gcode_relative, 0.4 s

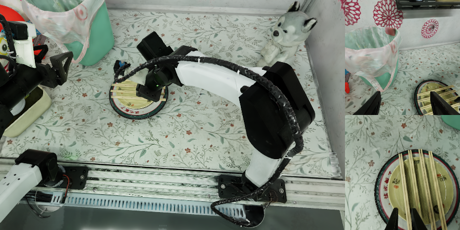R 265 54 111, 11 56 -82, 99 -14 4, 17. L 267 250 276, 93 -26 -27, -27 -96 0, 70. Camera -98 -76 717, 43 3 -90, 6 -100 -1

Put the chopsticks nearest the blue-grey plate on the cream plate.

T1 G91 G1 X-13.2 Y-87.6 Z12.3 A-5.8 B2.6 C-12.9 S58.3
T2 G91 G1 X0.0 Y0.0 Z1.0 A-0.2 B-0.2 C0.0 S70.2
